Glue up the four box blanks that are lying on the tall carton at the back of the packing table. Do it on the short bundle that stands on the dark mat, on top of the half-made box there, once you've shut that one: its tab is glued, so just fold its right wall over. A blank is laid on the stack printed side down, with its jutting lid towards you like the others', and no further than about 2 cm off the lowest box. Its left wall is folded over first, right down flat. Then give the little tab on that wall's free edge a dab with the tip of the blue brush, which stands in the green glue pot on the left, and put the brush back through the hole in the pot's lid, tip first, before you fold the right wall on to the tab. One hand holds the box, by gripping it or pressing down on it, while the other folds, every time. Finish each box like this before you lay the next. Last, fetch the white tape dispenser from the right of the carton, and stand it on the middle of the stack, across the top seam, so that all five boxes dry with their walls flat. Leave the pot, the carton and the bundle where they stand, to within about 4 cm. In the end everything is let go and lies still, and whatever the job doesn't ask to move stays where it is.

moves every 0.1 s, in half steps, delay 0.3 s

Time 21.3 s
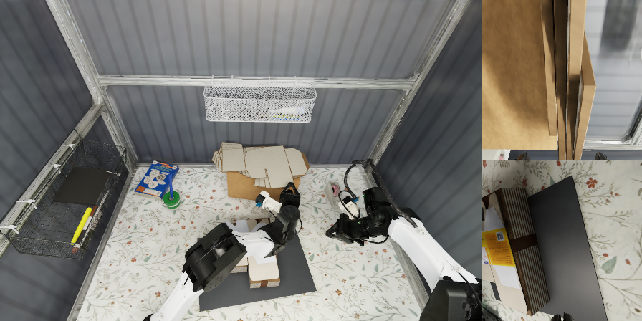C545 R573688350445579525579560485000 L547679393522501598500400501041

hold
hold
L506500500500500502530
L510500501500500502530
L516498503500500502516
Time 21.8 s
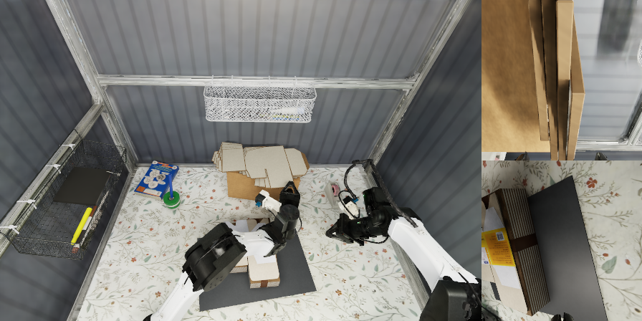C545 R573688350445579525579560485000 L547678393522500598499400500041

L518506503
L520514501496498506500
L520520499495498508500
L514522499493498508500
L508522497495500508500
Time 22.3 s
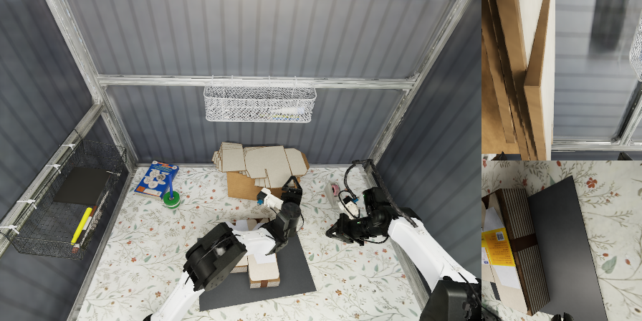C545 R573688350445579525579560485000 L549675395522498598496400498070

L506522494495500508500
L506520494495500508500
L506520494496498506500
L506520494496498506500
L506516494496500506500
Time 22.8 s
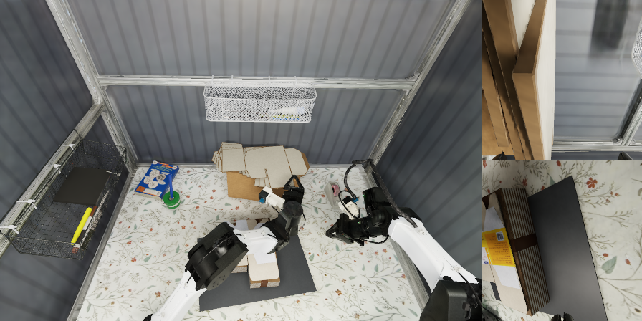C545 R573688350445579525579560485000 L550675395522498598497400499070

L502510494
L498504498
hold
hold
hold
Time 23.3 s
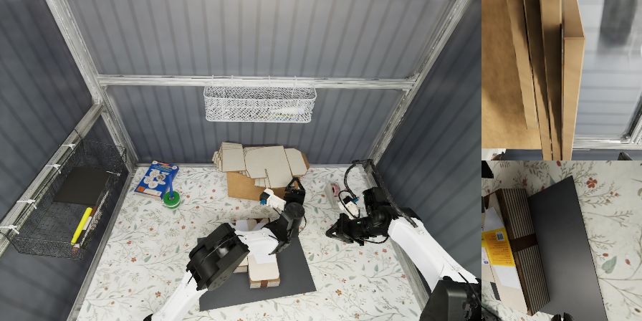C545 R573688350445579525579560485000 L551678395522501597500400501070

L500498496500500500482
L502498494500500500482
L502498494500500500460
L502498496500500500460
L500498498500500500462
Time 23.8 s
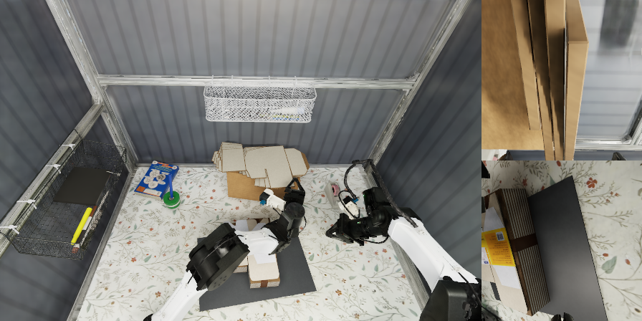C545 R573688350445579525579560485000 L551678395522501598500400501053

L498498498500500500482
hold
hold
hold
hold
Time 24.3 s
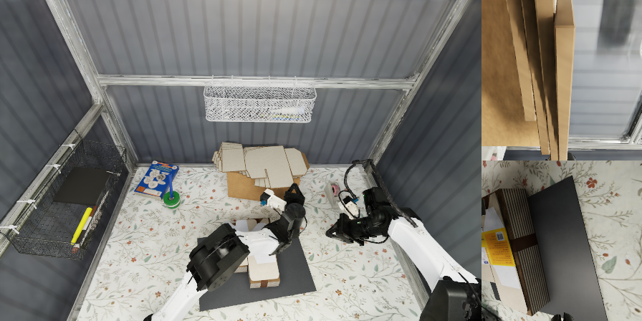C545 R573688350445579525579560485000 L551678394522501598500400501003

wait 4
L498474496502500500499
L499444492
L499416490506500498499
L497390488510500497499
L499400492512500495499
L498420496513500493499
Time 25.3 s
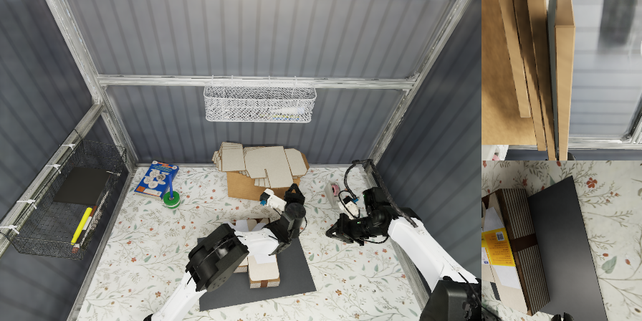C545 R573688350445579525579560485000 L551676393522503598502400502003

L500438500511500493498
L500448502509500493498
L500448502509500493498
L500446502511500491498
L500446502511500491498
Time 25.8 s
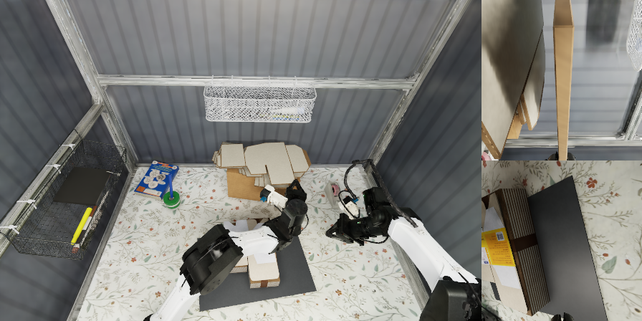C545 R573688350445579525579560485000 L551670392522502597503400501003

L500450500509500491498
L500462500507500490498
L500478500504500494498
hold
L500508500
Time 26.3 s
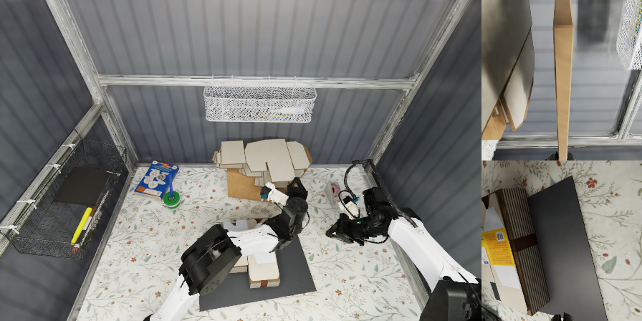C545 R573688350445579525579560485000 L551664392522498597501400498003

L500510500
L500510500
L502510500
L500510500
L500510500
L500510500
L500510500
L500510500
L500510500
L500510500
L500510500
L500510500
L500508500
L502508500
L500506502
L502506502
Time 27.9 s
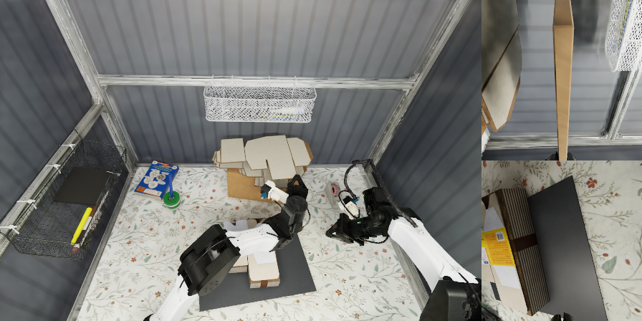C545 R573688350445579525579560485000 L551662392522497597499400497003

L494506471
L484506443
L478500418
L483464435502500494498
L478438438507498486498
L473440436507496486498
L463460423503494490498
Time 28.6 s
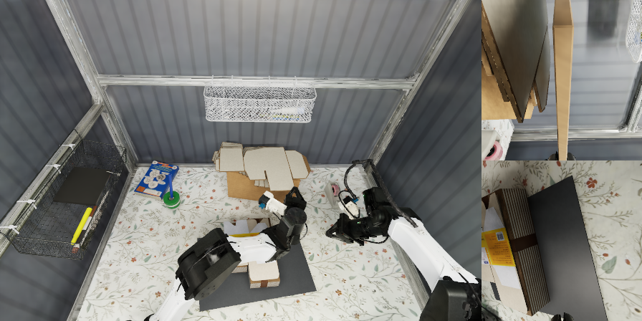C545 R573688350445579525579560485000 L549671382524503597506400501003

L474470442503496492498
L478470438503496492498
L473472436503496490498
L465476423501496492498
L474470442503496492498
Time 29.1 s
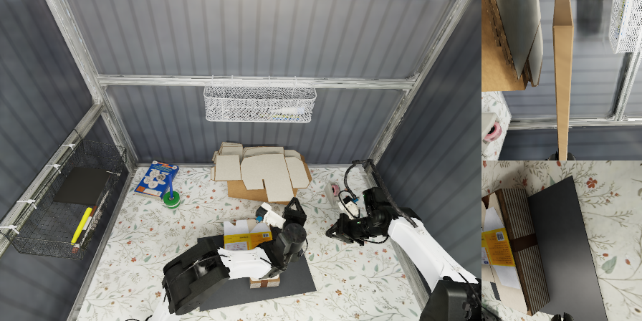C545 R573688350445579525579560485000 L546666369524501597504400500003

L476468440503496490498
L470474438501494490498
L463482423498494494498
L474478442501496492498
L474478442501496492498
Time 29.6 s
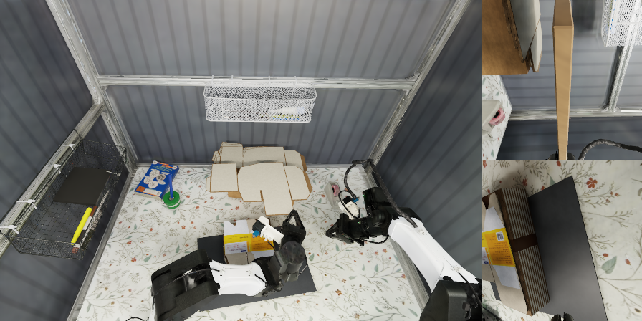C545 R573688350445579525579560485000 L542666355524501597504400500003

L470486438498494494498
L463494425498494496498
L474488442498496496498
L474508450498494496498
L473530454498494496498
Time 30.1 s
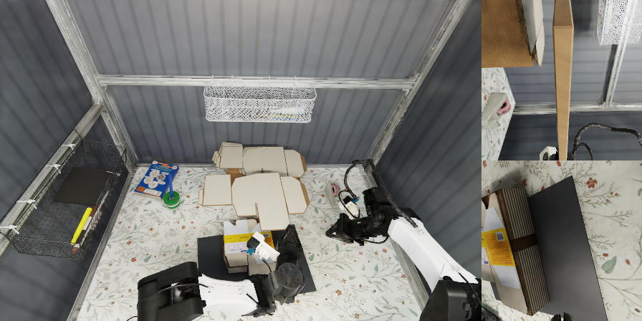C545 R573688350445579525579560485000 L538665340524501597503400500003

L470548446496494498498
L479560452496496496498
L486570469496494494498
L489586481498494496498
L491568487498494498498
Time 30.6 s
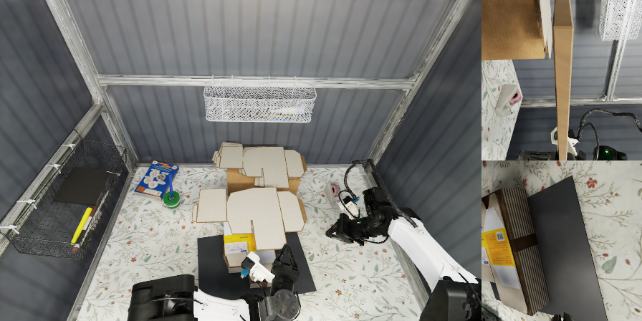C545 R573688350445579525579560485000 L534670328525502597503400501003

L493562487
L495560486499496492498
L495582484
L493568487
L493552491
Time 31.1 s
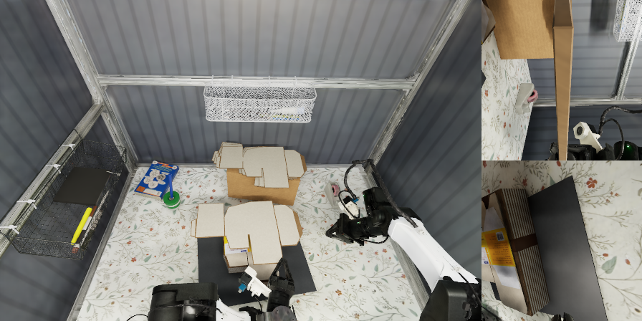C545 R573688350445579525579560485000 L533684326523502597502400502003

L494540496498498494498
L496550498
L496560498
R471504506 L496556498
R443508512 L496546498
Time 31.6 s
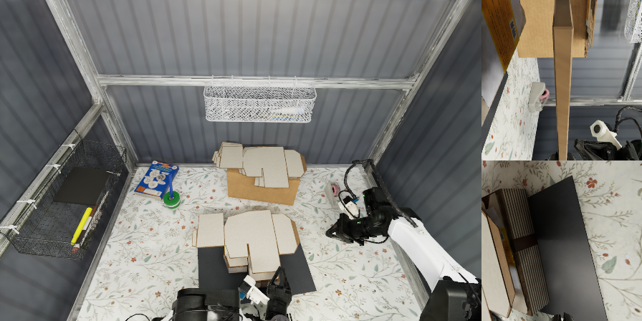C545 R573688350445579525579560485000 L532695324523503597502400502003

R418510518 L498540498
R439512516 L498528498
R443518518496506500500 L500520498
R438524522494508500500 L502510498
R418526524496506498500 L502508498
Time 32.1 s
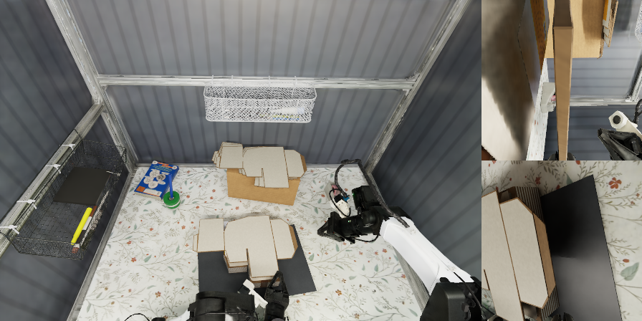C545 R562687351444579525579560489000 L531704324523503597503400502003

R438518520498506498500 L502510498
R442512528500508498500 L502510498
R435508533502508500500 L502510500
R417510536502506500500 L500508500
R436508527 L500504500
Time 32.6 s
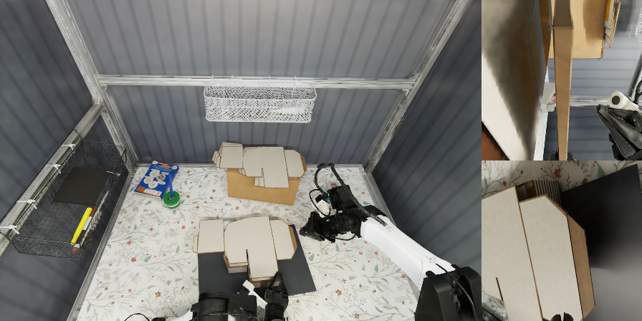C545 R551690353444580523579559486000 L532704324523503597501400503003

R438506530502508500500
R433506533502508498500
R419508534504506498500
R432508527
R446508524502506500500
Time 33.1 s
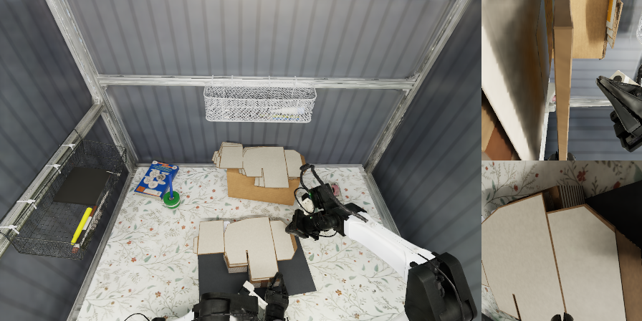C545 R538692357445580523579559485000 L532705324522503597501400503003

R456506525502508500500
R454506523502506500500
R457508519
R463506517
R469506516
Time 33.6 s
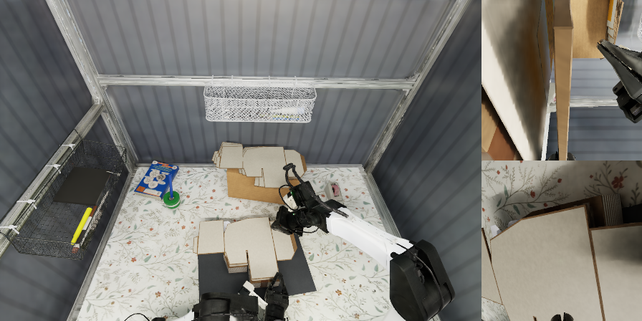C545 R526693360445580524579559485000 L532705324522503597502400503003

R473506514
R473506512
R473506512
R471506512
R477506512
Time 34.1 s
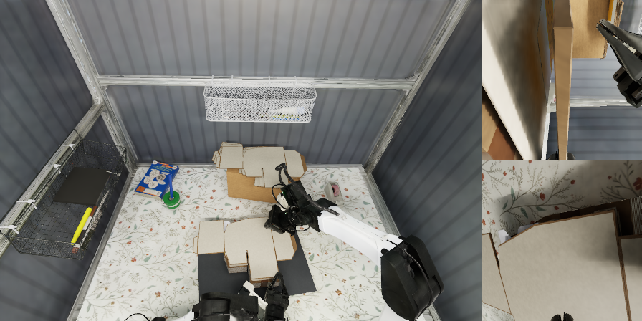C545 R522694361445580524579559484000 L532705324522503597502400503003

R483506511
R489506509
R489504507
R489506507
R489506507
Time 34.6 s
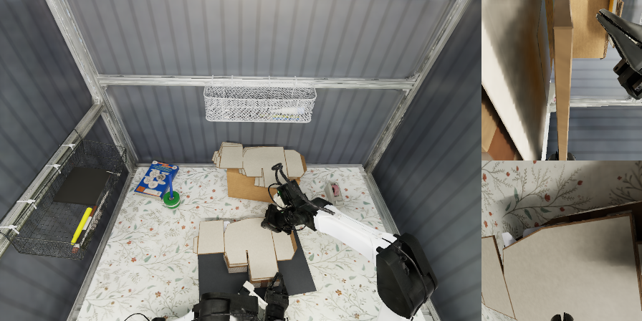C545 R520694362445580524579559484000 L532705324522503597502400503003

R489504507
R494502506
R498500504
hold
hold
hold
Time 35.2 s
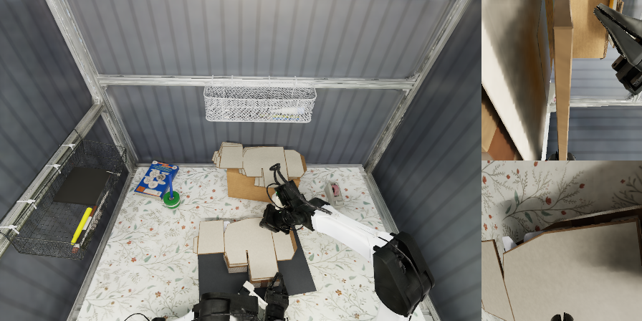C545 R518695363446580525579559484000 L532705324522503597502400503003

hold
R509526485
R520550473
R520554469
R520540473 L500500500500500500514
R513516489508502505500 L500500500500500500511
R513518487510502505500 L500500500500500500507
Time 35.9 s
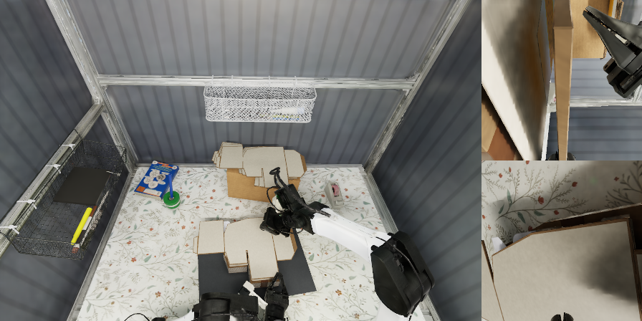C545 R520703359447582523580557482000 L532705324522503597502400503003

R517522483508502503500
R517520485
R515520483
R515520483494500496500 L497500486
R517520481492500495500 L492498471
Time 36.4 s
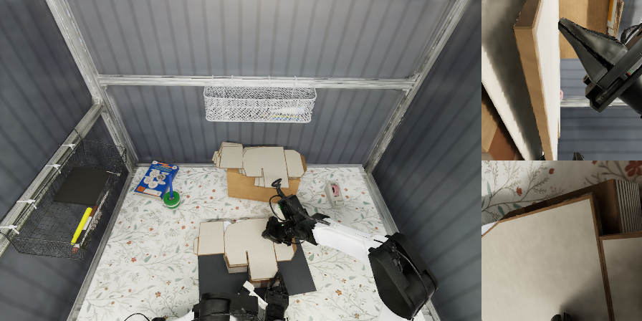C545 R521706358444578528578561485000 L532705324522503597502400503013

R517520481492500495500 L489496459
R517520481492500495500 L483494457
R515518481492500495500 L478462474493508508500
R515516483492500493500 L475434490489516515500
R515516483492500493500 L478434502489516515500
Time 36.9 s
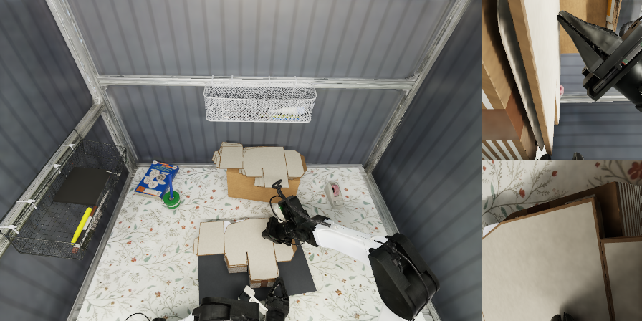C545 R521706358444578528578561486000 L532705318524503597503400502013

R513514483492500495500 L471454512486524525488
R511514483492500495500 L454486521483530541488
R511514487494500496500 L456506521487526539500
R509514489494500496500 L452506525486526531500
R509514491494500496500 L446524526485528535500
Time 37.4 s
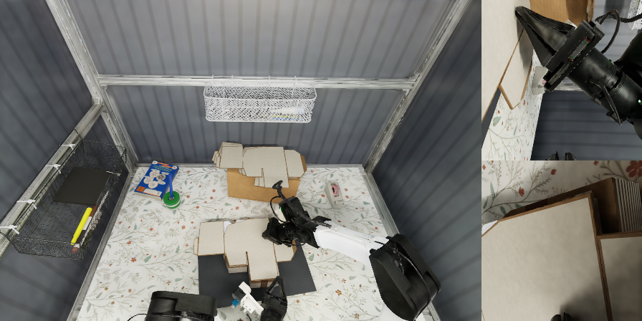C545 R521706357444578528578561486000 L527690317534510593509401508000

R507514490494500496500 L431530533485528537500
R507514490494500496500 L429516533486530533500
R507514490494500496500 L434516529484534533500
R507514490494500496500 L434524525483536535500
R507514490494500496500 L434528521483538537500
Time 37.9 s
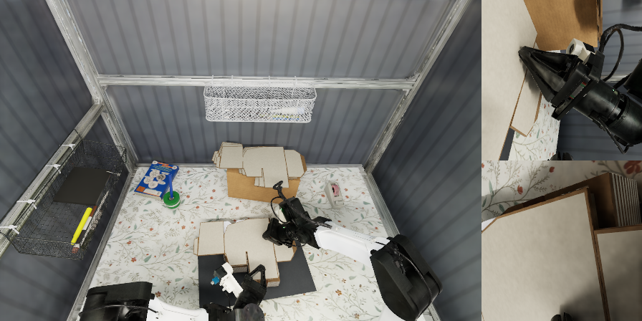C545 R521706357444578528578561486000 L514685324543522588521403514000

R507514490494500496500 L435536515481542541500
R507514490494500496500 L437542509479542541500
R507514490494500496500 L436544503483546537500
R507514490494500496500 L438542497486550533500
R507512490494500496500 L446532492488550527500
